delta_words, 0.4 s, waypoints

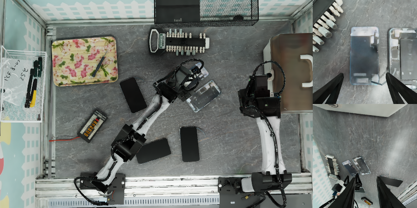R 348 1262 136, -3 98 19, 18 19 -97, 43. L 126 1423 229, 37 88 29, 61 0 -79, 92. Camera 1457, 0 100 9, 100 0 0

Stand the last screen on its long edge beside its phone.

R right 0 ccw 1 open 1 L left 3 down 29 near 4 tipnear 2 tipleft 2 open 1
